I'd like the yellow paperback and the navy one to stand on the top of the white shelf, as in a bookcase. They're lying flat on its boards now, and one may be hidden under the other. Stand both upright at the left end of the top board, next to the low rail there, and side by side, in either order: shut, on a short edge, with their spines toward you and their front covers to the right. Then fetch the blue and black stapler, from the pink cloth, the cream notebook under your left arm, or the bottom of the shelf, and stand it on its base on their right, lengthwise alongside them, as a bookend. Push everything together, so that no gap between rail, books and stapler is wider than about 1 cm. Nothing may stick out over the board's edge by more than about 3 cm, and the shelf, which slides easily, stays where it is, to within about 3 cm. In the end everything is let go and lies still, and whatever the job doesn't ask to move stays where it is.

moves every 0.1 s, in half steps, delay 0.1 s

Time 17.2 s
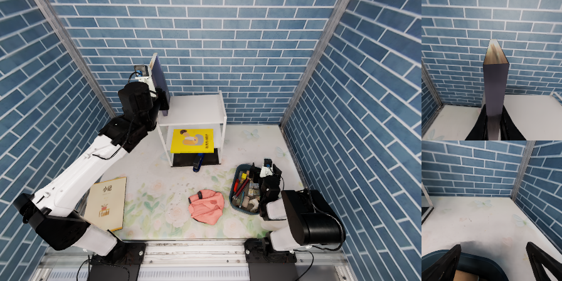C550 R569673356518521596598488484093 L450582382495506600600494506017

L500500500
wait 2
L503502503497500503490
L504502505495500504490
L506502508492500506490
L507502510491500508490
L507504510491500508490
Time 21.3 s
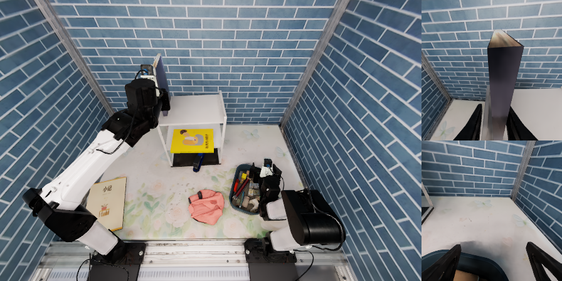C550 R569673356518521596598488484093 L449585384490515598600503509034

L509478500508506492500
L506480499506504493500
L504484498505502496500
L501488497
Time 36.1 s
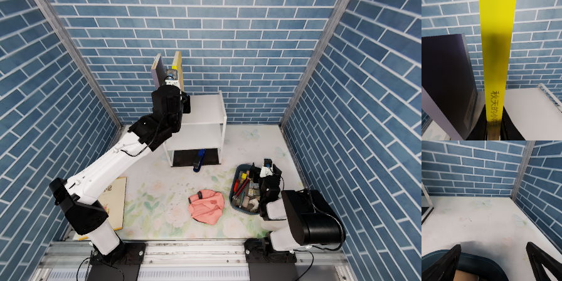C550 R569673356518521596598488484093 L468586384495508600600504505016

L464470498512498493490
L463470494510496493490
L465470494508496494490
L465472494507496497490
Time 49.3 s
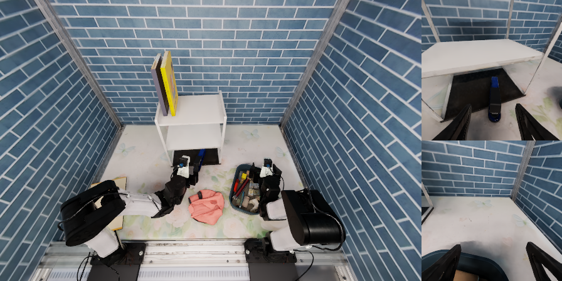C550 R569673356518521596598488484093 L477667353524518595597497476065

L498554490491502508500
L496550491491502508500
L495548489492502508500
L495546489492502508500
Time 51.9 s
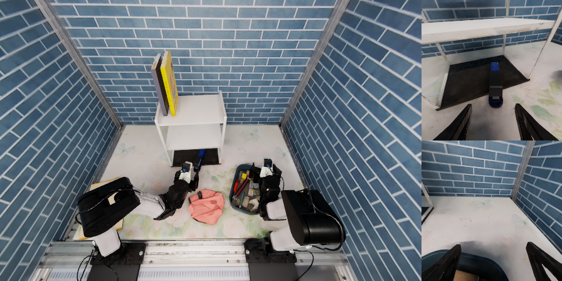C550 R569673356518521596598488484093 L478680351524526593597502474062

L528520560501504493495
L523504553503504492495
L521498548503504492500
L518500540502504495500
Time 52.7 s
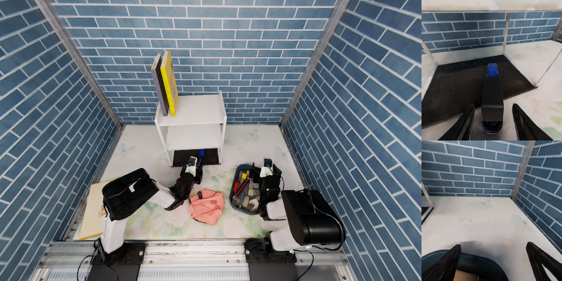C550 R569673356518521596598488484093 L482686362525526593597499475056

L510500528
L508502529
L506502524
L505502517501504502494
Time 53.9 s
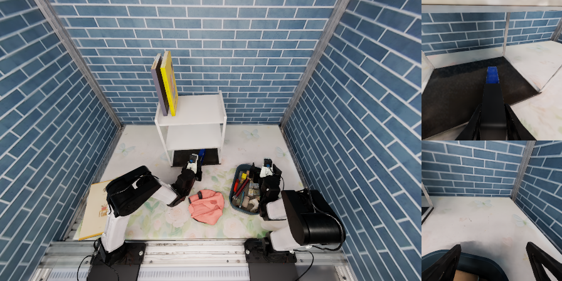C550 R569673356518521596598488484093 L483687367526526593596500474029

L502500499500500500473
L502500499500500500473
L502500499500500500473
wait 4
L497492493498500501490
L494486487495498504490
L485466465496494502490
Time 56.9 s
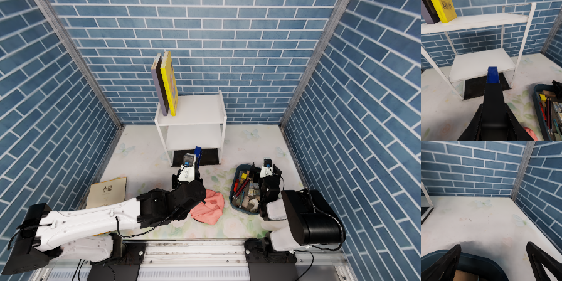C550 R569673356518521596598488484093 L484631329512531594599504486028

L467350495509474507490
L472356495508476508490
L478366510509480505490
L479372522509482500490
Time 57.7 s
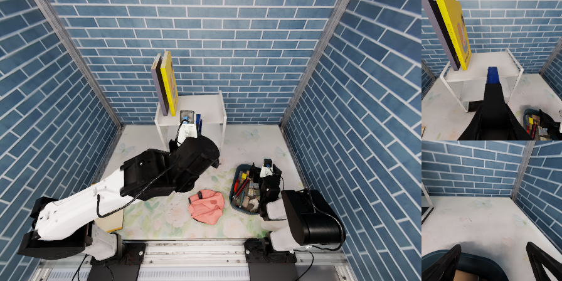C550 R569673356518521596598488484093 L486593337503528596600499497028

L479476581509496496490
L482478580509496496490
L484482583509496496490
L486486584509496496490
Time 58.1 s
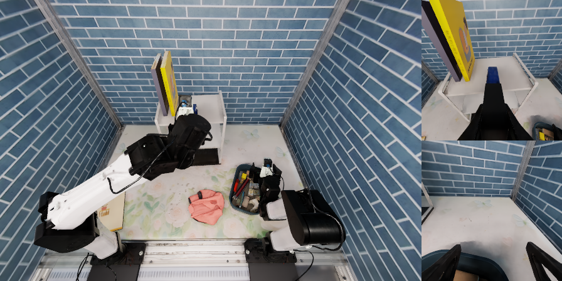C550 R569673356518521596598488484093 L483594351500528596600502500028

L483480586509494492490
L479468581512494488490
L478454570515494485490
L472456556517494484490
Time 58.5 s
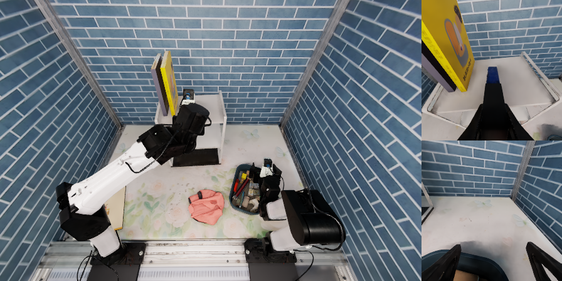C550 R569673356518521596598488484093 L481599366496531595600506502028

L472458541517496484490
L473462529516498487490
L474470520515496489490
L473470514513496490490
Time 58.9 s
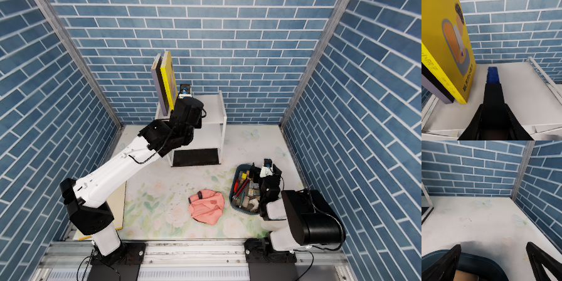C550 R569673356518521596598488484093 L478600373496530595600504503028

L473466507515496489490
L469464505513496490490
L470464500511496491490
L466466497509496492490
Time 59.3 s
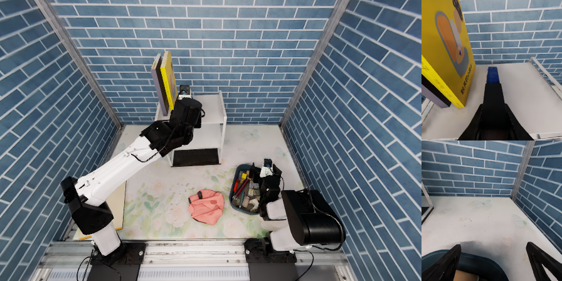C550 R569673356518521596598488484093 L478602376496528596600503504028

L463470496508494494490
L462474497508494494490
L463472496507494497490
L465472495507494497490
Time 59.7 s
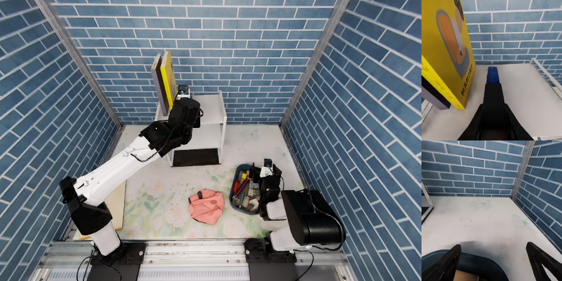C550 R569673356518521596598488484093 L477602377496528596600501503028

L466472493506494498490
L468472492507494497490
L470472491506494498490
L470472491506494498490
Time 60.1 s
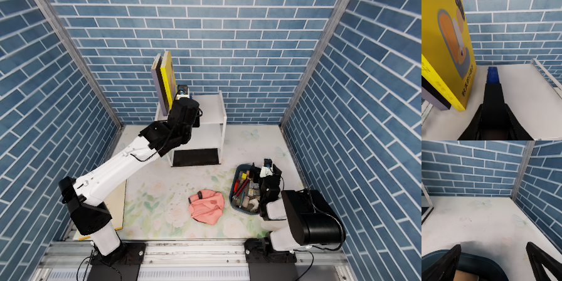C550 R569673356518521596598488484093 L476602377496527596600501504028

L473472492506494498490
L479472492507496497490
L488474492507496495490
L496476495507498495490
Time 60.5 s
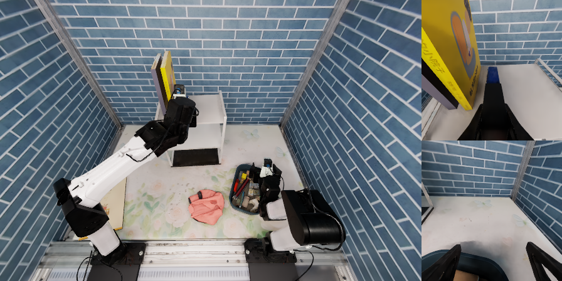C550 R569673356518521596598488484093 L473601376495528596600502505028

L499480498507498495490
L502484499505498496490
L503486501505500496490
L504486500505500496490
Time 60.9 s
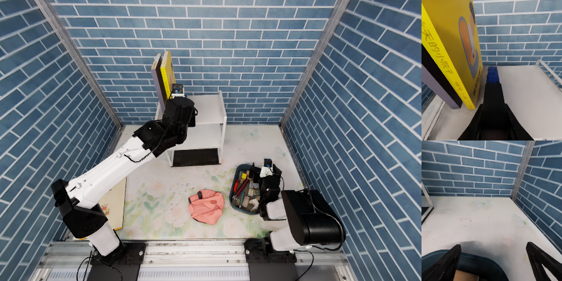C550 R569673356518521596598488484093 L472600376493527596600502506028

L504486500505500496490
L504488500
L502492499
L502496499
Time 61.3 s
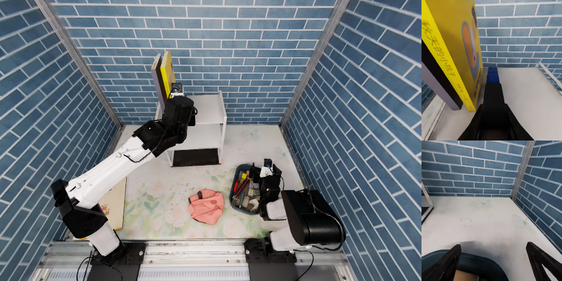C550 R569673356518521596598488484093 L472599376493525597600501507028

hold
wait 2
L498508501
L494516502
L493522503
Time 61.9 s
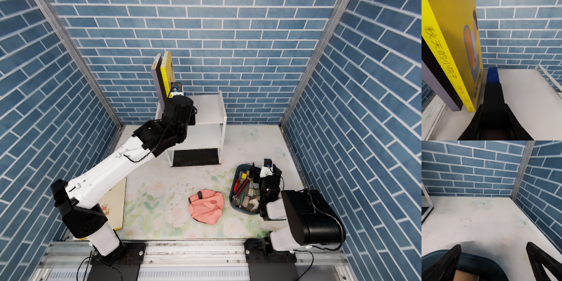C550 R569673356518521596598488484093 L472598376493524597600500507028

L491530504
L486528504
L482522504
L477516503
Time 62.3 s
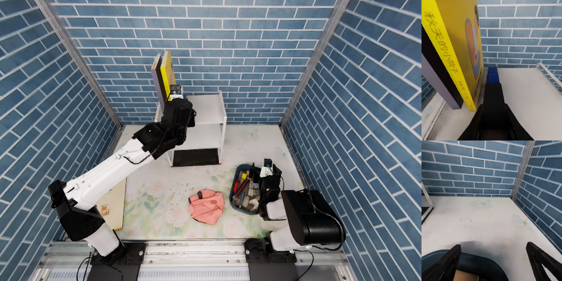C550 R569673356518521596598488484093 L471600376493524597600499508028

L477510501
L478512501
L479514502496506502490
L477518503494504502490
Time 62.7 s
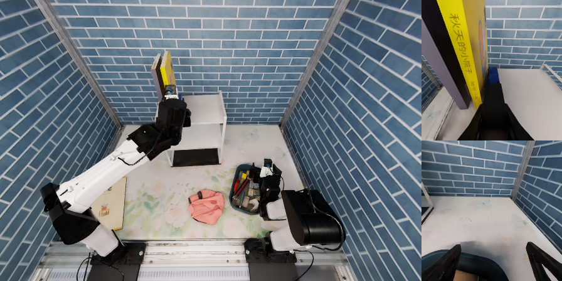C550 R569673356518521596598488484093 L467600376493523597600498508028

L474518505495502504490
L469518505495500504490
L464518503496500506490
L460520504496498506490
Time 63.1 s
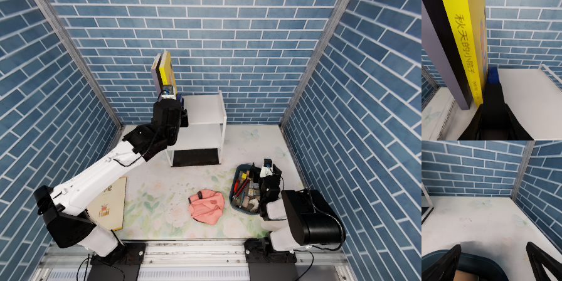C550 R569673356518521596598488484093 L466599375496523597600497505028

L458520503494496507490
L463522505494496507490
L466524506493494509490
L463526505493494509490
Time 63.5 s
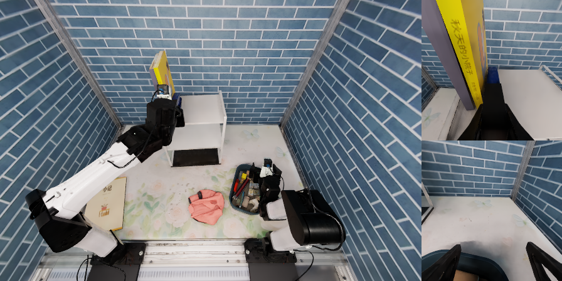C550 R569673356518521596598488484093 L463599375498523597600496504028

L463526505493494509490
L464526507493494509490
L466528506493494509490
L475532509493494509490
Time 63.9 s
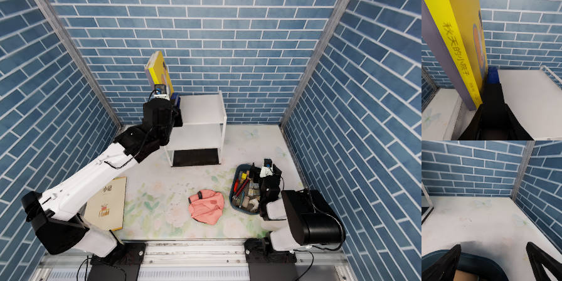C550 R569673356518521596598488484093 L461598375498522598600495503028

L485536506491494510490
L491538508491494510490
L492542508490496511490
L488562507481494517490
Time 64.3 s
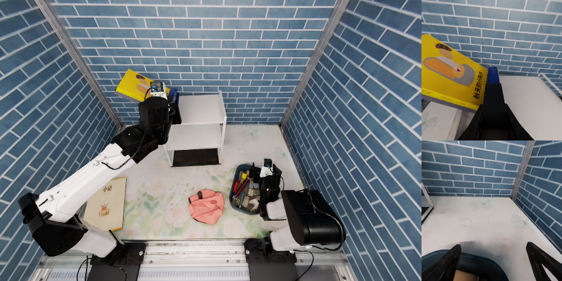C550 R569673356518521596598488484093 L460592375498515599599490504028

L494592511473498523490
L513618514464504527490
L525632517460508528490
L527632517460510528490
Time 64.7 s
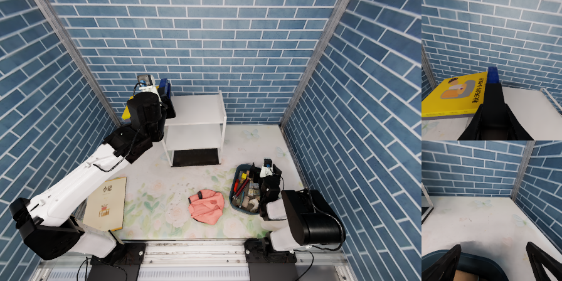C550 R569673356518521596598488484093 L455586374491508599599486510028

L526622515464510527490
L518600505466508523490
L506586504470504522490
L498574501474500520490
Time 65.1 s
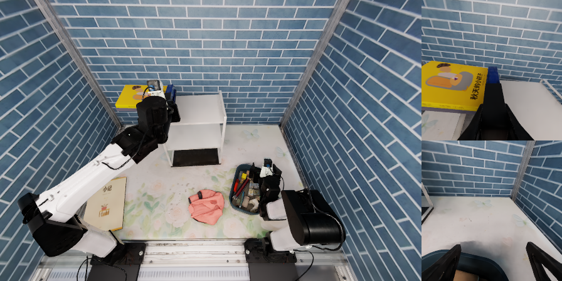C550 R569673356518521596598488484093 L459592376495513599599490506028

L498574501473500518490
L498574501473500518490
R495454493497496508500 L498574501473500518490
R489410485494492516500 L498574501473500518490
R483370481492490523500 L498574501473500518490
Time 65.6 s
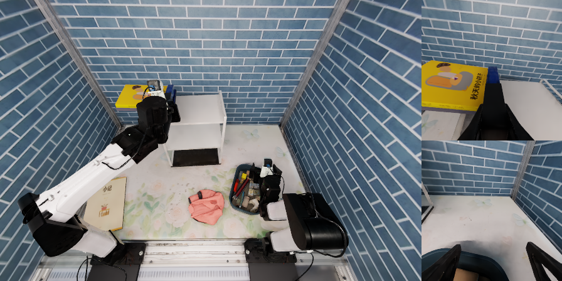C550 R568669355517520596598489485093 L459592376495513599599490506028

R480382478481488528500 L498574501473500518490
R473442479459484531500 L498574501474500520490
R467474479448482531500 L498574501473500518490
R456476484449478538500 L498574501473500518490
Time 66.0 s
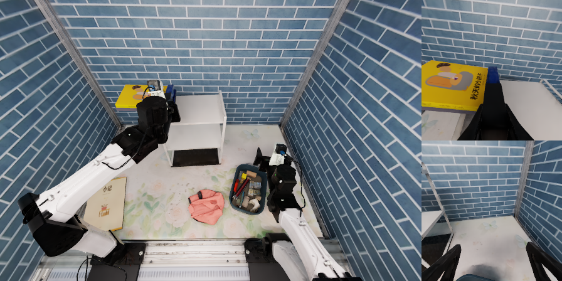C550 R566638354510513599599501490093 L459592376495513599599490506028

R449462487455478541500 L498574501473500518490
R438450492461476545500 L498574501473500518490
R432448495463476546500 L498574501473500518490
R427446497464476548500 L498574501473500518490
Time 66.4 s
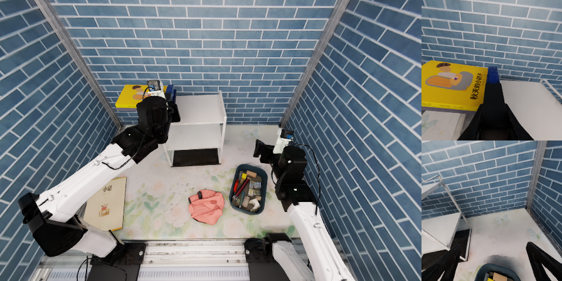C550 R559624354497528596598518498093 L459592376495513599599490506028

R424440496467476549500 L498574501473500518490
R426432495470476550500 L498574501473500518490
R426430495470476550500 L498574501473500518490
R426428495470476550500 L498574501473500518490
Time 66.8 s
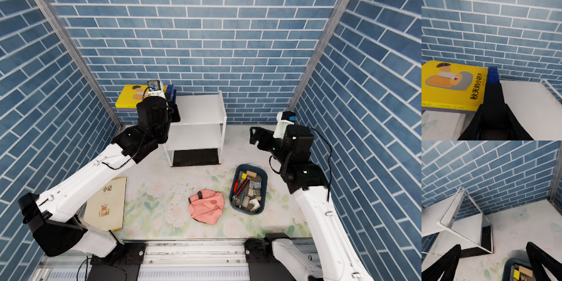C550 R549610356479535591592540506093 L459592376495513599599490506028

R423426494471474550500 L498574501474500520490
R421428495471474550500 L498574501473500518490
R419432494471474550500 L498574501473500518490
R415442500471474550500 L498574501473500518490
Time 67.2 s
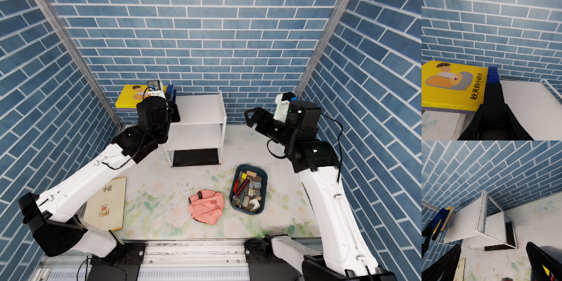C550 R539594359461536585579561511093 L459592376495513599599490506028

R409450502471474548500 L498574501473500518490
R408466509472476547494 L498574501473500518490
R407474512473478544494 L498574501473500518490
R429486507478484536500 L498574501473500518490
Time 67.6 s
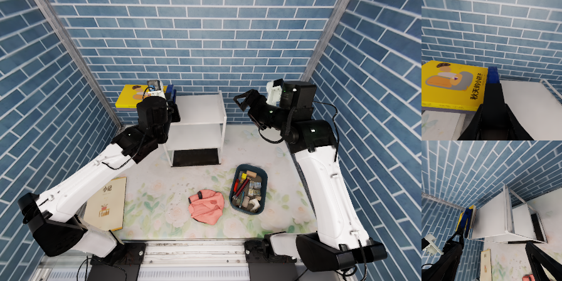C550 R526585361444533576562578512090 L459592376495513599599490506028

R429486513482484534494 L498574501473500518490
R424484520487484534494 L498574501473500518490
R424478522490484533500 L498574501473500518490
R420478526493484534494 L498574501473500518490
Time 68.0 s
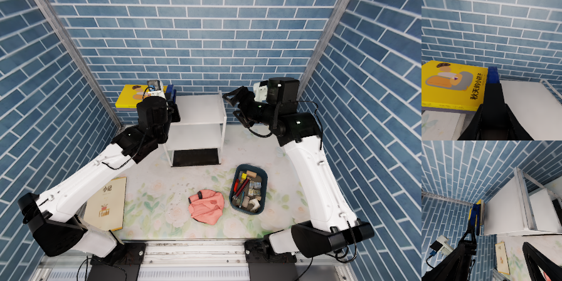C550 R515586364434532568548588506083 L459592376495513599599490506028

R419476529494486535494 L498574501473500518490
R423472525495486535500 L498574501473500518490
R421472528496486537495 L498574501473500518490
R418472531494486537495 L498574501473500518490
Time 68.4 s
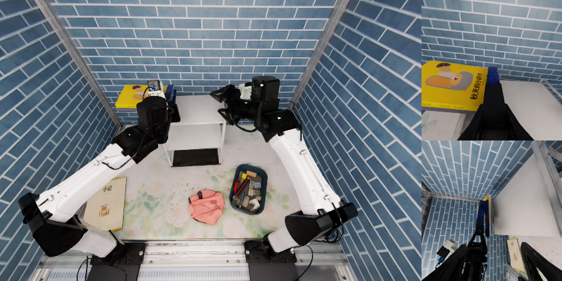C550 R503587369425526561534594502076 L459592376495513599599490506028

R422472527495486535500 L498574501473500518490
R420478531495484535495 L498574501473500518490
R420478531495486535495 L498574501473500518490
R436474523499488529500 L498574501473500518490
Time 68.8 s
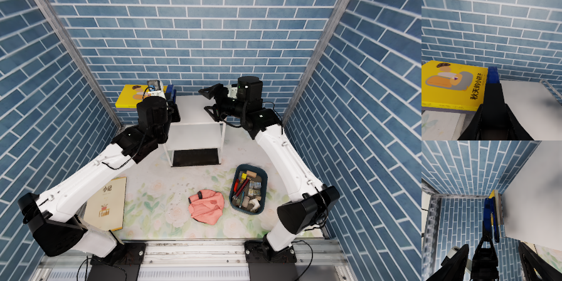C550 R491588374419518556520598497070 L459592376495513599599490506028

R439482520501490523500 L498572501473500518490
R446490521504492520500 L498574501473500518490
R461486515506494515500 L498574501473500518490
R461498517506496513500 L498572501473500518490
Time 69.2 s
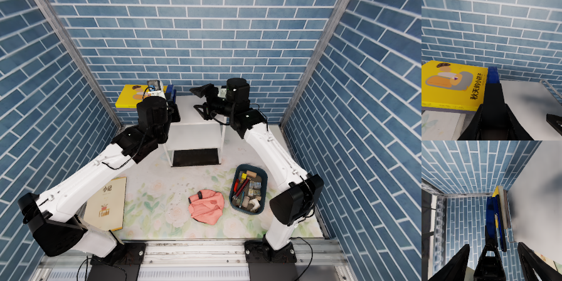C550 R482589378415511552510599495069 L459592376495513599599490506028

R466502517504496509500 L498574501473500518490
R464508518506496508500 L498574501473500518490
R471512515502498506500 L498574501473500518490
R476510515 L498574501473500518490
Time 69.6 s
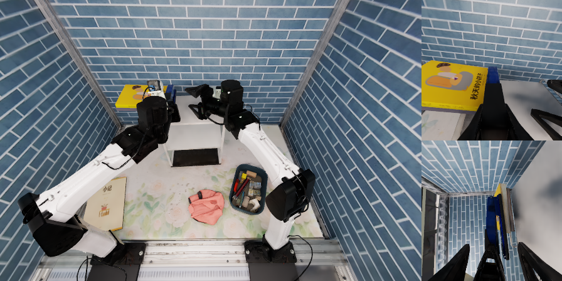C550 R477590380414507551506600496069 L459592376495513599599490506028

R479508511 L498574501473500518490
R478510514 L498574501473500518490
R479514516502500504500 L498574501473500518490
R480512515 L498574501473500518490
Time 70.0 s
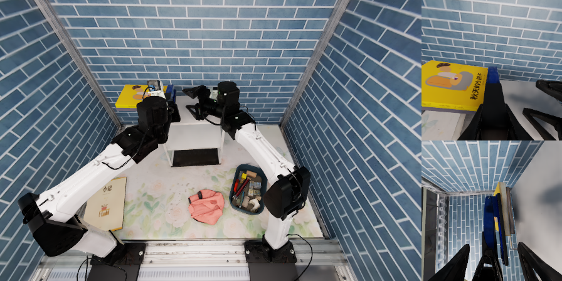C550 R475592381413506550505600496069 L459592376495513599599490506028

R482508514 L498574501473500518490
R482508514 L498574501473500518490
R485506511 L498574501473500518490
R489504509 L498574501473500518490
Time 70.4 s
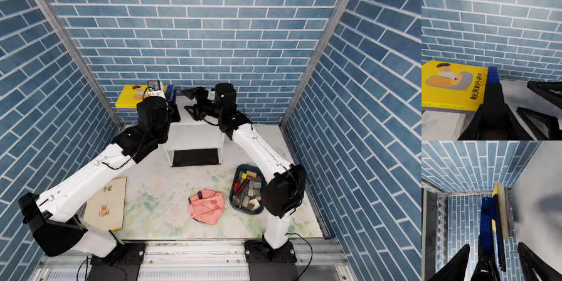C550 R473594382413506549504600496069 L459592376495513599599490506028

R492498508 L498574501473500518490
R494496507 L498574501473500518490
R494496507 L498574501473500518490
R493498505 L498574501473500518490
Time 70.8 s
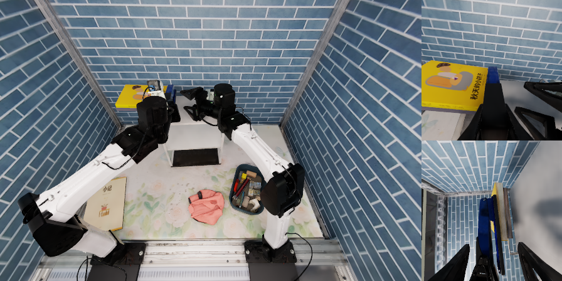C550 R472595383413506550504600496069 L459592376495513599599490506028

R497496503 L498574501473500518490
R498494501 L497572499473500518490
R500492500 L498574501473500518490
R500494500 L498574501473500518490
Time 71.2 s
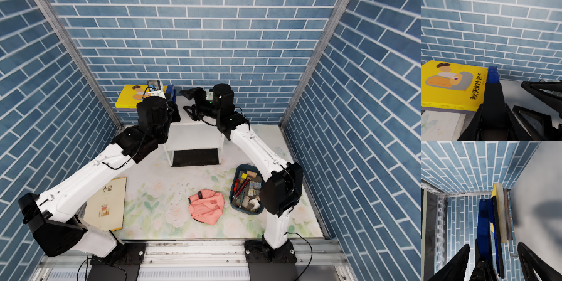C550 R471594384414505550504600496069 L459592376495513599599490506028

L498574501473500518490
L498574501473500518490
R500504500 L498574501473500518490
R500504500 L498574501473500518490
L498574501473500518490
L498572501473500518490
L498572501473500518490
L498574501473500518490
L498574501473500518490
L498574501473500518490
L498574501473500518490
L498574501473500518490
L497574499473500518490
L498574501473500518490
L498574501473500518490
R487500510502498499500 L498574501473500518490
R476496521505498496500 L498572501473500518490
